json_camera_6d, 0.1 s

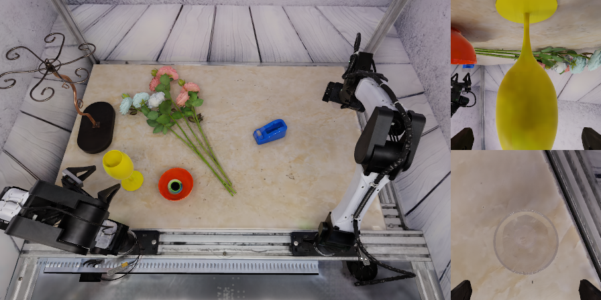R 424 -178 945, 21 4 98, 92 34 -21, 95. L -352 83 751, 51 -47 72, -83 -50 27, 94. Camera 846, 0 -46 -89
{"right": {"position": [0.424, -0.178, 0.945], "rotation": [0.343, -0.939, -0.038, 0.917, 0.343, -0.205], "gripper": 0.095}, "left": {"position": [-0.352, 0.083, 0.751], "rotation": [-0.234, 0.733, 0.639, -0.826, -0.497, 0.267], "gripper": 0.094}}

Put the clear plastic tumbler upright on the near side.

{"right": {"position": [0.430, -0.192, 0.939], "rotation": [0.424, -0.892, -0.158, 0.860, 0.451, -0.237], "gripper": 0.095}, "left": {"position": [-0.352, 0.083, 0.751], "rotation": [-0.233, 0.733, 0.639, -0.825, -0.497, 0.269], "gripper": 0.095}}
